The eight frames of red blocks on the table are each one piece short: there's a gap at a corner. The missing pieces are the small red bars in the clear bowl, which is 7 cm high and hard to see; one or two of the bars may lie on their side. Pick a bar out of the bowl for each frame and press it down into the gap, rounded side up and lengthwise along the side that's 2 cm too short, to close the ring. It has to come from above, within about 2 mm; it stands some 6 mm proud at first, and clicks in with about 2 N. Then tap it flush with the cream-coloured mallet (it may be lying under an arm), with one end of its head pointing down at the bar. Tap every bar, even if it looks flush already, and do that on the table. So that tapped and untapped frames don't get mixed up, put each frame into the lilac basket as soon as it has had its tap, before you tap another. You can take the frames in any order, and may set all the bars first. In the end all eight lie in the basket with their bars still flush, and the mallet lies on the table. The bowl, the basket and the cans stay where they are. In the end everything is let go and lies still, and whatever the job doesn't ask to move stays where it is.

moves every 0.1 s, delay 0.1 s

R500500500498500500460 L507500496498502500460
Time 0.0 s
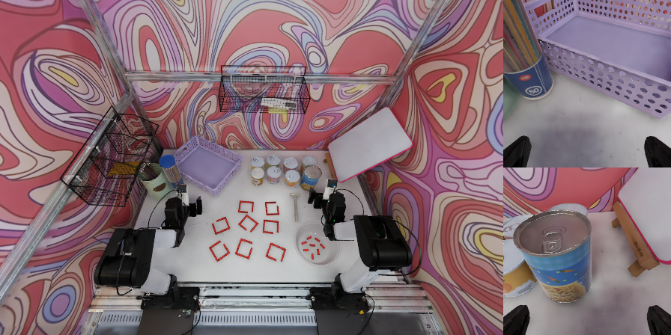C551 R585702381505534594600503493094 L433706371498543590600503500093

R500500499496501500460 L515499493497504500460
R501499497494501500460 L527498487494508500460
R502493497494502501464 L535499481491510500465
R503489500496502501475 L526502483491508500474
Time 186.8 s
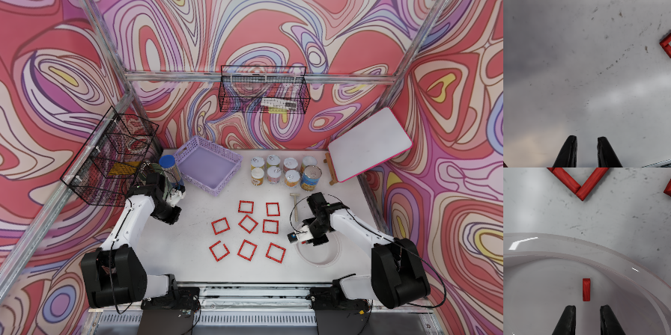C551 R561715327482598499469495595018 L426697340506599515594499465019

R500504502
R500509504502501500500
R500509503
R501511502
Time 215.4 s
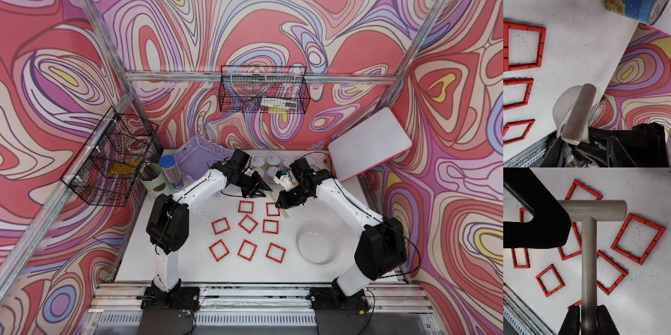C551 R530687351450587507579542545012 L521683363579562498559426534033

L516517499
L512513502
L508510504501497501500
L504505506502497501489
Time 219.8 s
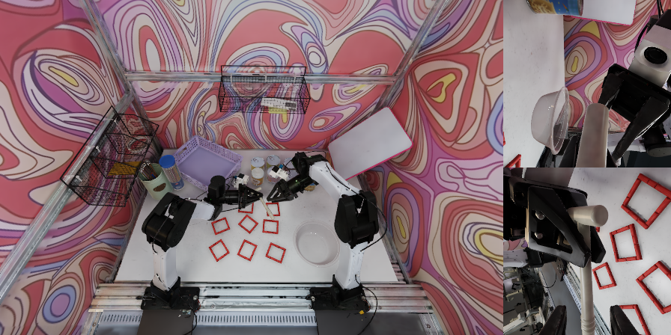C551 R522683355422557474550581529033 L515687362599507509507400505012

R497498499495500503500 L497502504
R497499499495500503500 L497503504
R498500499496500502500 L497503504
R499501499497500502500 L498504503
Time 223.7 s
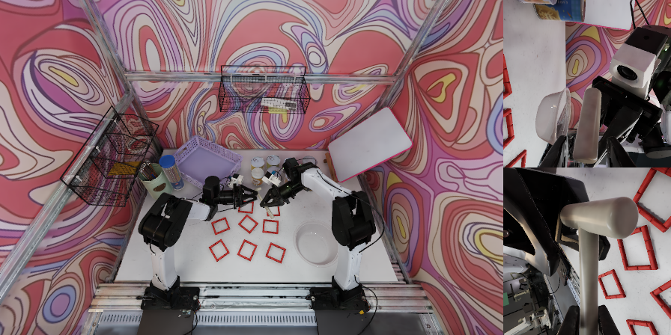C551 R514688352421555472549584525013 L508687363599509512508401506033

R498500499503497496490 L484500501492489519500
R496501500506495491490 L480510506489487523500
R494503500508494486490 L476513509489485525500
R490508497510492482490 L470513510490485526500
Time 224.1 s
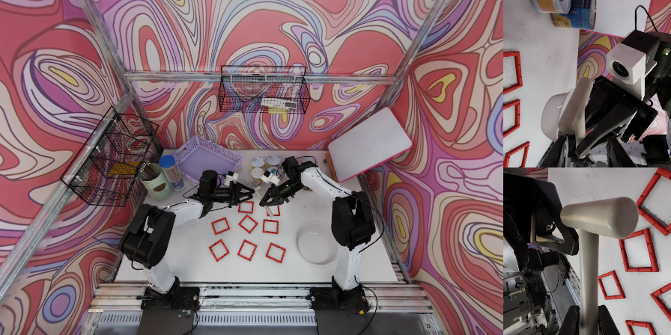C551 R513687352422557473549582530013 L504683363595524519522403511033

R490515495510492478490 L466513509490485527500
R488521495511493476490 L462512510491486527500
R487525497511493476490 L460511509492486528500
R485529498511494475490 L457510508493487528500
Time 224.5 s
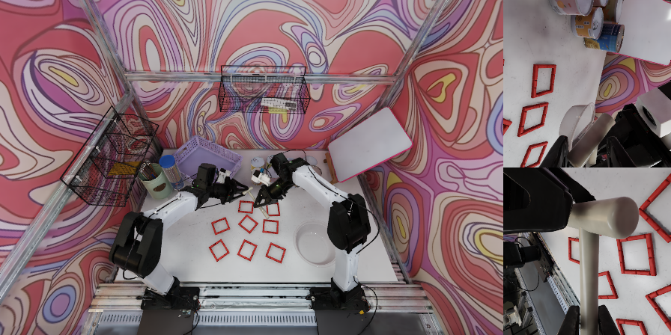C551 R507685349434571474556569546013 L496683366584547528542412522033

R483531499511495475490 L455508507494488528500
R481534499512497475490 L453506507495489528500
R480534499512497475490 L452506506496489529500
R480534500514498476490 L452506506496490529500
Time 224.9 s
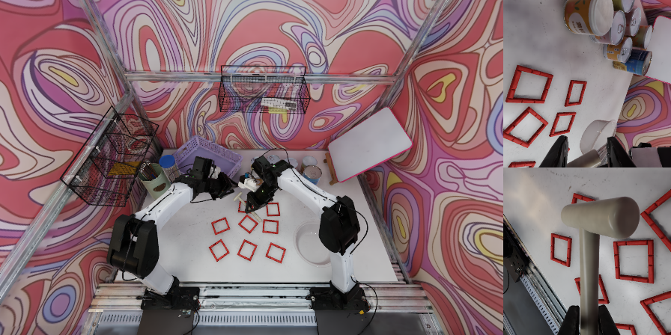C551 R499689345451584478561551560013 L485683370566566534559425530033

R479534503515498477490 L453507506497490530500
R480534502516498477490 L453508506497491530500
R478534503517497478490 L455510506497492530500
R478534502518497478490 L458511506497493530500
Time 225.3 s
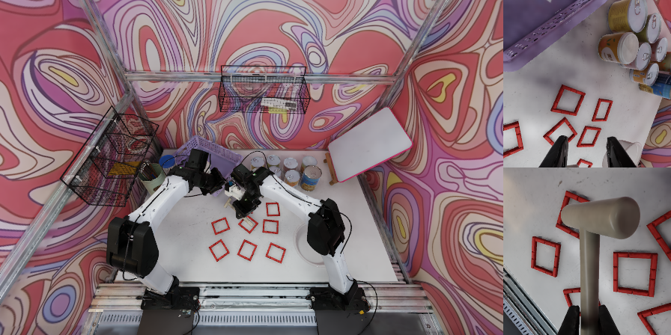C551 R490695342468594488562530572013 L473681373544580540574442534033

R482533502518498478490 L459513505497493531500
R493527507514501483490 L469512502497494524500
R496525508514501483490 L471510502497495523500
R497524508514501484490 L475509502498496522500
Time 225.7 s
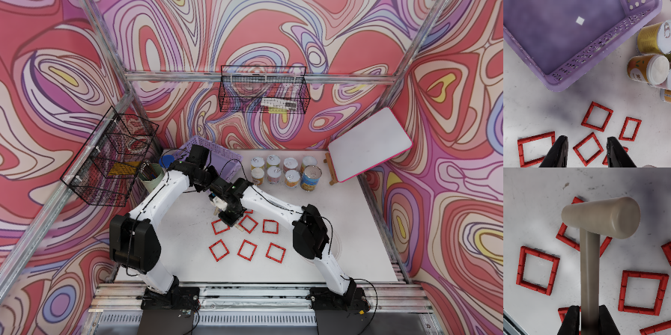C551 R481701339481598500558511580013 L464682375523588542583460538033

R495523509514501485490 L478507503499496521500
R497525506513500485490 L480507502499497521500
R498524505513500486490 L481506502499497520500
R499522507513500487490 L483505503499497519500
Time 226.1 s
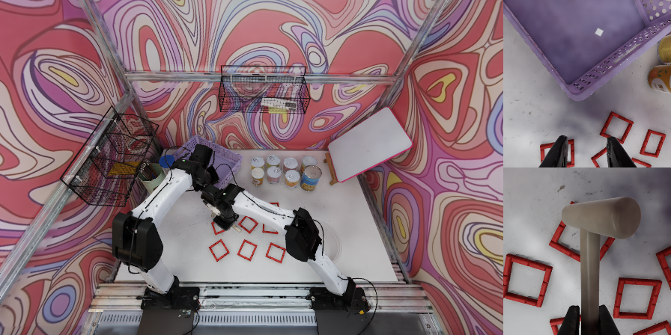C551 R478704339490599510556497583013 L460683376507590543588474539033

R500520508512501488490 L484505502499497517500
R500520509513500488490 L486505502500497518500
R501520508515499488490 L487505501500497519500
R501521507516499487490 L488504502501498521500
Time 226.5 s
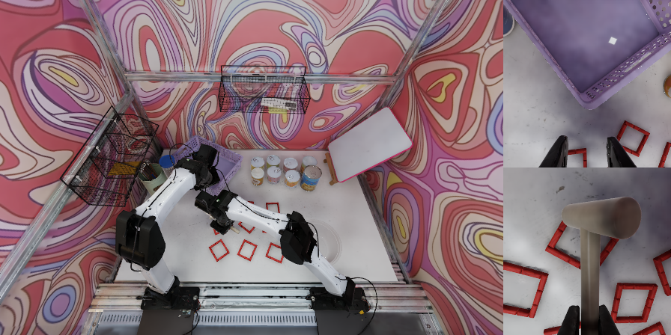C551 R477706338496598519552486584013 L458683377495590544591486539033

R502519508513500489490 L488503502500498517500
R503520509510501491490 L488503501500497513500
R505519511507502493490 L489502501500497509500
R505516511506502494490 L490502501499497507500
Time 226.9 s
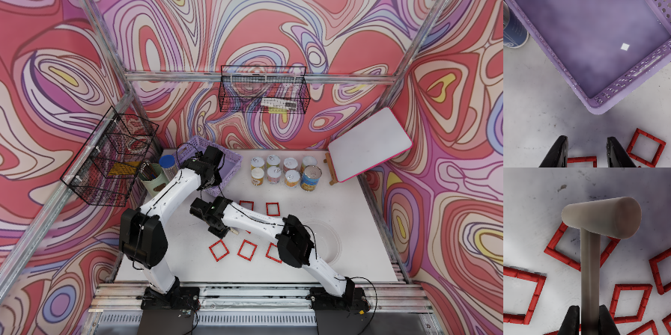C551 R476707337500596527549476584013 L457683377485588546592495538033

R505517510505502494490 L492503500499497506500
R505517509505502494490 L493503500499498505500
R504515507504502495490 L495503500499498504500
R504510505503502496490 L497502499499499503500
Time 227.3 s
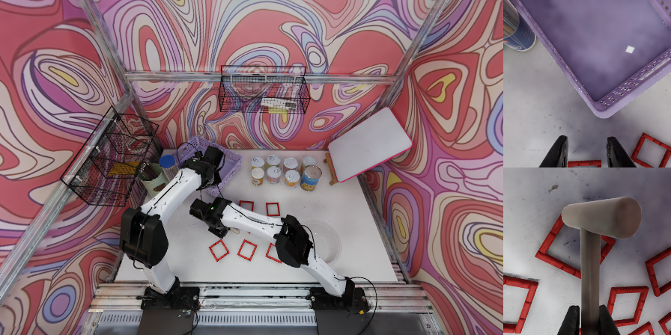C551 R476709339503595530548472583013 L455684377481587546592499540033

R503504503
hold
hold
hold
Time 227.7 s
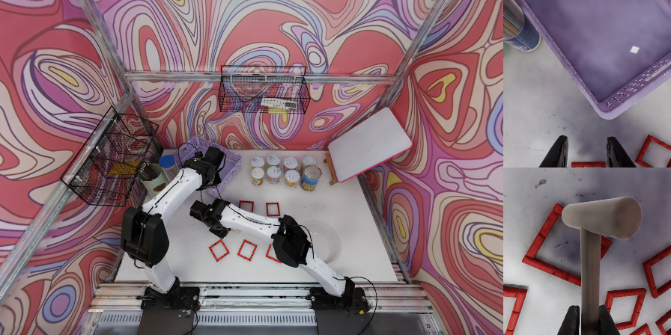C551 R477711340506594532548469582013 L455684377479587545592502540033

hold
hold
R500502500
R501504502
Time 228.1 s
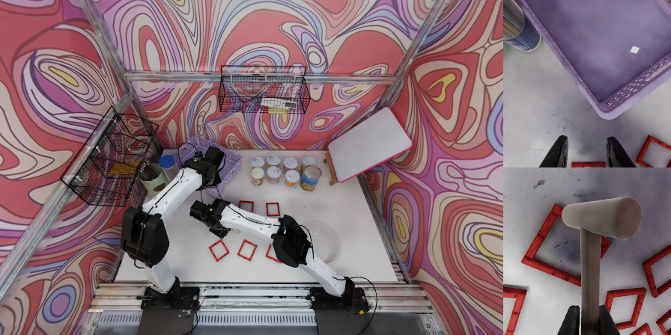C551 R477711340506594532549469582013 L455684377479587545592502540033

R501506502
R500508501
R499509500
R499508500
R499509500
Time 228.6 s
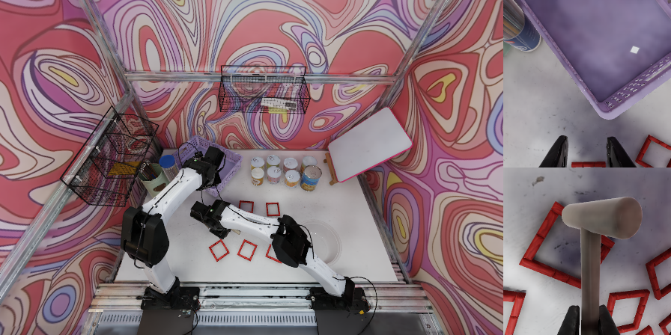C551 R477713340506594532549469582013 L455684377479587545592502540033

R499509500
R498508500
R498508500
R498508500
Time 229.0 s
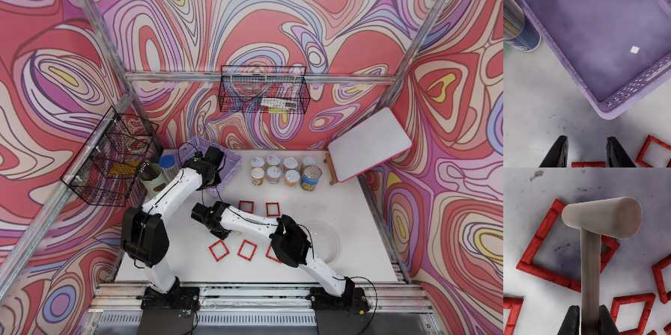C551 R478715340507594532549469582013 L455684377479587545592502540033

R498508501
R501511499499499499490
R503514497498499498490
R505515495497499497490
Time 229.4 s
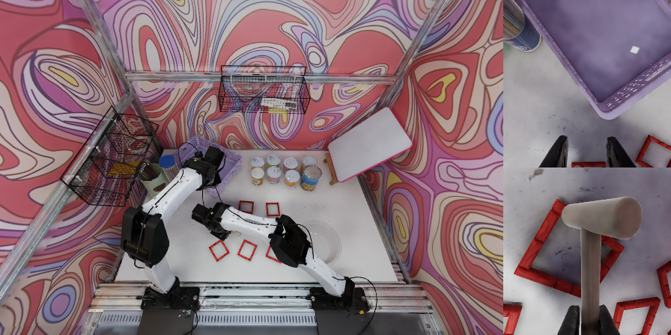C551 R478717340507594532549469582013 L455684377479587545592502540033

R504514496497499497490
R500500500500500500490
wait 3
R500496500
R500491500
R500480499 L501505495500500499495
R499469499 L502511489500500499495
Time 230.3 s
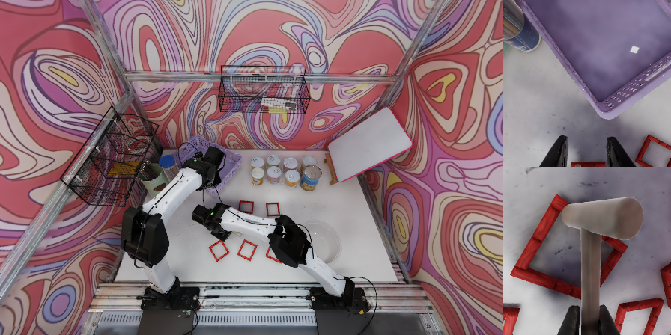C551 R478718340507594532549469582013 L455684377479587545592502540032

R503467487501499500490 L503519480
R509469473501498499490 L504520474
R513471464501497498490 L504515475
R512467457504494500490 L504512478504498499500
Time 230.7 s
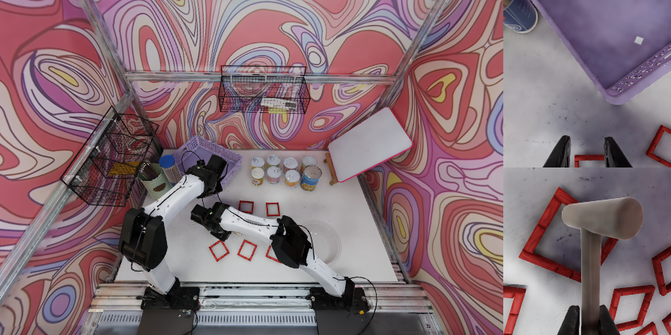C551 R479714337510594532547468582013 L456692370479589541592504539029

R510466458506492502490 L503513480505498499500
R511471459508491502490 L502515480504498500500
R508476462509491502490 L500516479504497500500
R507479463509491503490 L500515479504497500500
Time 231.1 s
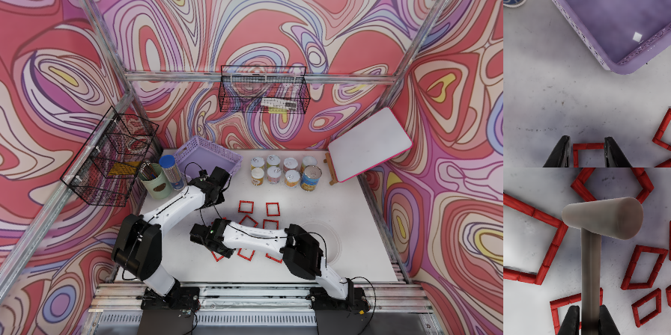C551 R485709321511593535537463585012 L459698362481589541592503538029

R507480463509491503490 L499516479505497500500
R507479465509490503490 L500519477505497501500
R506479467510490504490 L500522474505497501500
R503480479508493504490 L499516481504497501500
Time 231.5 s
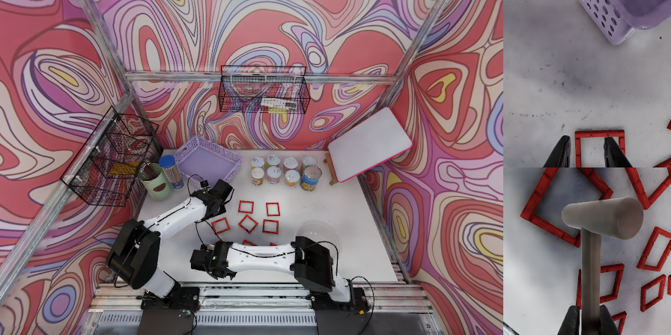C551 R488708308509590543526456586012 L460705354481589542592502538029

R502482485506496504490 L499517481504497500500
R501483490505498505490 L500516482505496500500
R503484493504499504490 L498516482505497500500
R502483496503500504490 L498515484504497501500
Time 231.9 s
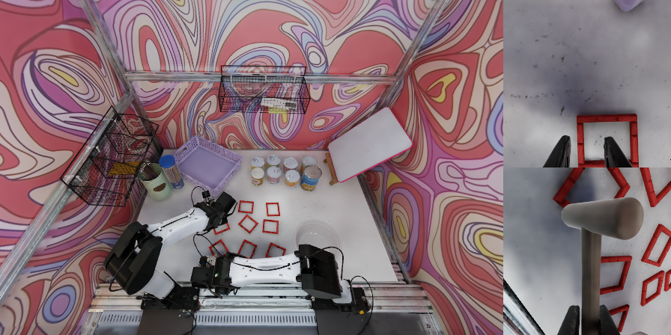C551 R490708302506588548520452585012 L462713346481589542592502538029

R499483497502500505490 L497513489505497500500
R500484499501500504490 L496511492504497501500
R500484500501500504490 L495511494504498501500
R500484500501500504490 L495509499504497501500
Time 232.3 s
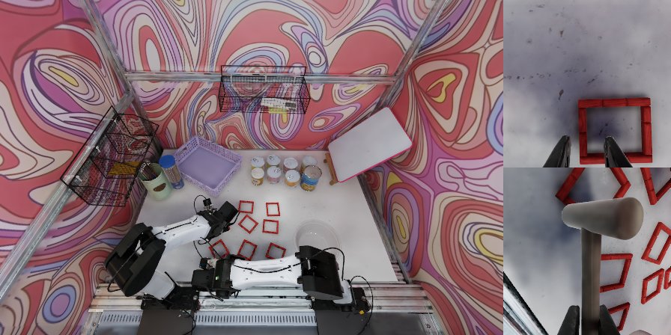C551 R490708301506587549521451585012 L463717342481589542592501539029

R500484500501500504490 L494510500503498502500
R500486500501500503490 L493511500502498502500
R501491500 L492511498501499503500
R501498500 L491512497500499504500
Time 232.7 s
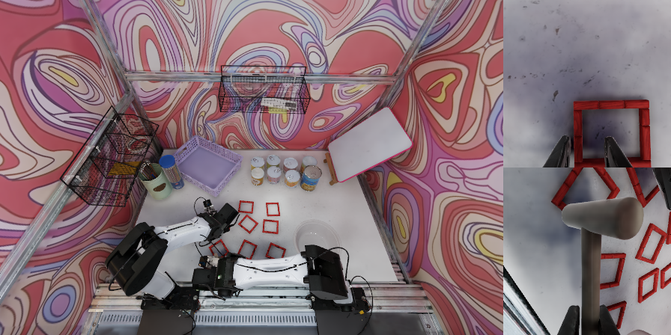C551 R490704301503587549523451584012 L464719342482588545592498540029

L492512498500499504500
L492512497500499504500
L491509497500499503500
L491507496501499503500
